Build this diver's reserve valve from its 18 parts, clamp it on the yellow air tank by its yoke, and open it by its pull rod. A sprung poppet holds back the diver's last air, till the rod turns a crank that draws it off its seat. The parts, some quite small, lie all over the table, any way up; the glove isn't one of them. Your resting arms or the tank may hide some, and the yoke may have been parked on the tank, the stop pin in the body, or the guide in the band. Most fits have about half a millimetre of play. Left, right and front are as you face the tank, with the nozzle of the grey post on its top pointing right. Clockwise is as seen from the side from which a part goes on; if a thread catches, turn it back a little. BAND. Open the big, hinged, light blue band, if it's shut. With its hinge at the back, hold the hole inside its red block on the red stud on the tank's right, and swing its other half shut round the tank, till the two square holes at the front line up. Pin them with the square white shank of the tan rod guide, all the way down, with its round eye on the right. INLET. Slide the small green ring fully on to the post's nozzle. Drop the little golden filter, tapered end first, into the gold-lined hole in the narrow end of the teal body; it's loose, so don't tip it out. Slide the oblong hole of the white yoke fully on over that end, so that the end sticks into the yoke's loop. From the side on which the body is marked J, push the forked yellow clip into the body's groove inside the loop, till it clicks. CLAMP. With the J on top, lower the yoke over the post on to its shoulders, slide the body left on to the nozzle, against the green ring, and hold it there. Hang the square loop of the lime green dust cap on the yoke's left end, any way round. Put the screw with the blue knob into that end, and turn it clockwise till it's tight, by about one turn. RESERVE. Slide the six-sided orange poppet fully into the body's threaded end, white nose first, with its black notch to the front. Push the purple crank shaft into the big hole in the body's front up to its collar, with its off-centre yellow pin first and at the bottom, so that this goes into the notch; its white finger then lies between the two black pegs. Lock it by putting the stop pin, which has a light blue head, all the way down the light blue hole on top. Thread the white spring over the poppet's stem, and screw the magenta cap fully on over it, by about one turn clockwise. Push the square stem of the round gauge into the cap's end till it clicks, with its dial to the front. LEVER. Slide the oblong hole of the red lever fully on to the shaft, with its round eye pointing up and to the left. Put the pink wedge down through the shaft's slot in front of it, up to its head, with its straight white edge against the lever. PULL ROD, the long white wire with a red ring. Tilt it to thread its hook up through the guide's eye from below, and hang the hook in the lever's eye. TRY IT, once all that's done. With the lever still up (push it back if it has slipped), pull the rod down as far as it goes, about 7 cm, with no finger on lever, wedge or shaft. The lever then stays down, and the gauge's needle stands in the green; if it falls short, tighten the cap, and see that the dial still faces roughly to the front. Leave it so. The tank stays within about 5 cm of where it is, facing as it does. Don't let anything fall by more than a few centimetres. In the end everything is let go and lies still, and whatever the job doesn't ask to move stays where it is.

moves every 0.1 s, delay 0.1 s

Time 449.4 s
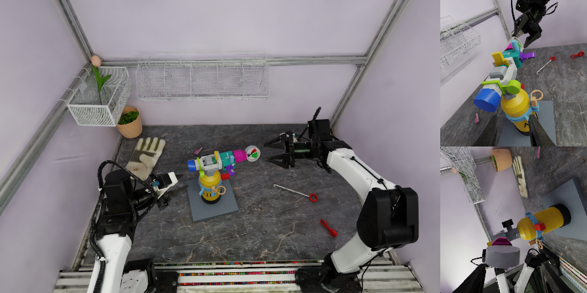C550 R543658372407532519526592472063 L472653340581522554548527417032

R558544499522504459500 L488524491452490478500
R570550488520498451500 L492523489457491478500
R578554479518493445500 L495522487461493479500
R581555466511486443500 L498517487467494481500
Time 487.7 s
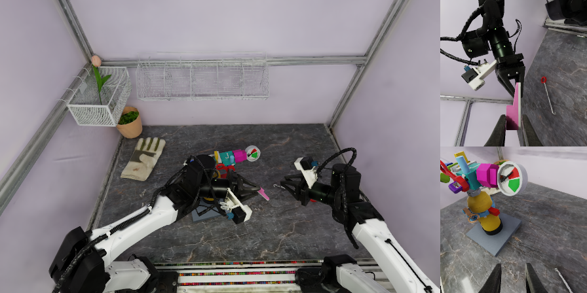C550 R553665345425542552563520575028 L530652328597525506478591465015

R478537440438489493500 L496574481480491520490
R481528433438489492500 L493563482484492519490
R484519431440490489500 L493546485489493515490
R487513431443491487500 L494535486491495512490
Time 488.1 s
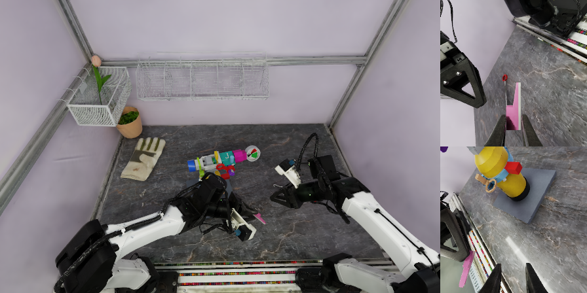C550 R544674333425565512557554561028 L530676320589546502462576446015

R489508440453493488500 L494527488493496509490
R490506450463494490500 L494522489495497508490
R492507460473496492500 L496514494497497506490
R493508467479497494500 L497507498498497504490
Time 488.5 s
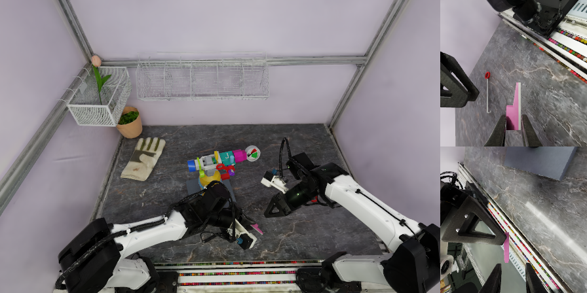C550 R539677319434571477559569542028 L529685315584554500457568441015

R497506477485499496500 L498503501499497502490
R500504484489501498500 L498502501
R502503488491501498500 L498502501
R503503489492501499500 L498501501
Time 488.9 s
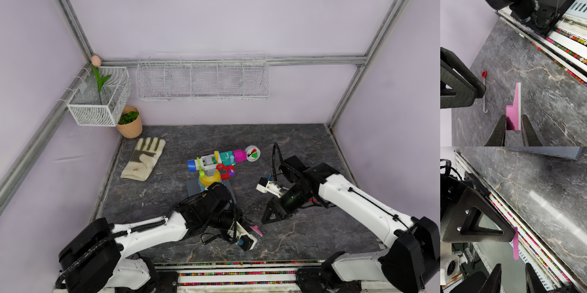C550 R537678315437571470561570537028 L528686315584555501457567440015

R503503489492500499500
R503503489492500499500
R503503490493500499500
R503503492495500499500
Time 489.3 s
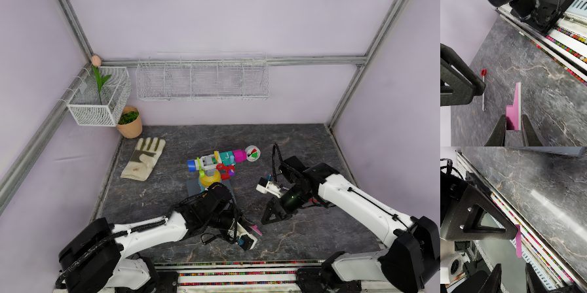C550 R536678314436570468561571536028 L528686315583556502457566439015

R502503495497500499500
R501502498 L500498499
L500498499
L500498500
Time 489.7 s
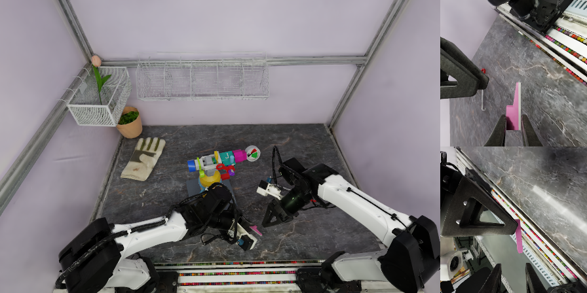C550 R537678312437569466561572533028 L528687315583556502456566439015

L500497500
L500497501
L500498501
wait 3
R500505502502498504500
R500509503504496508500
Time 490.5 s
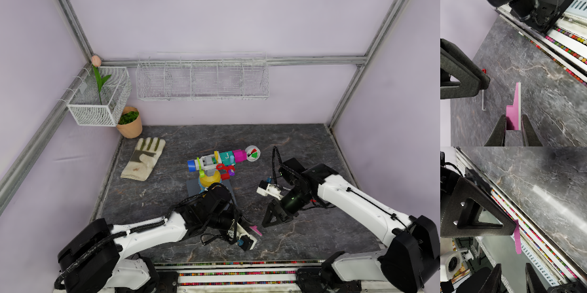C550 R537678312437569465561572533028 L528686315583556502457566439015

R496512501505495508500
R492510501506495508500
R490505502506495507500
R490503501505496506500
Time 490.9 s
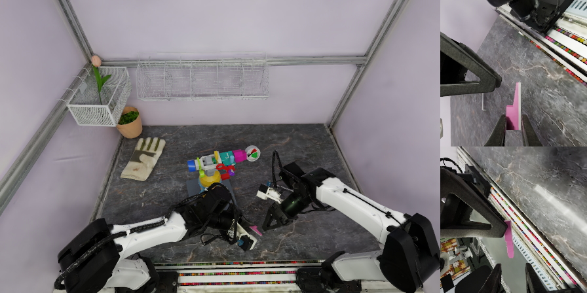C550 R537683311435567464557574534028 L528686315583556502457566439015

R490503501505497504500
R491504499504498503500
R491504499503499503500
R491503500503500502500
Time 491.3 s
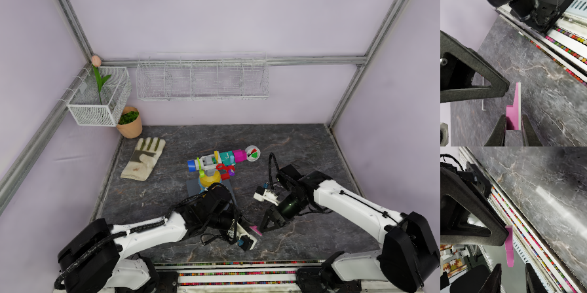C550 R535685310435566463555575537028 L528686315583556502457566439015

R491502500503500502500
R492499502503500502500
R495498503503500502500
R497497503503500502500
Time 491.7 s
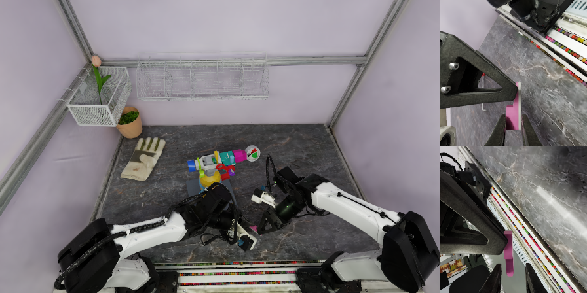C550 R533686310434566463554575537028 L528686315583556502457566439015

R497497502502500502500
R498497502
R498497502
R498497501
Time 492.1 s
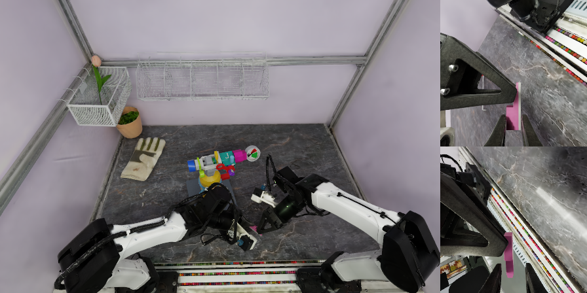C550 R533686310434566464554575538028 L528686315583556502457566439015

R498498501
R499498500
R499498500
hold
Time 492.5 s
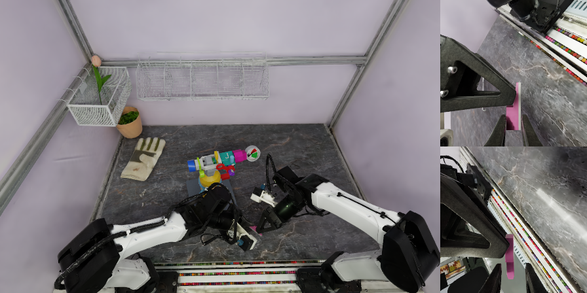C550 R533686310433566464554575538028 L528686315583556502457566439015

hold
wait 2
R498501499500499501500
R496501498500499503500
R497502498
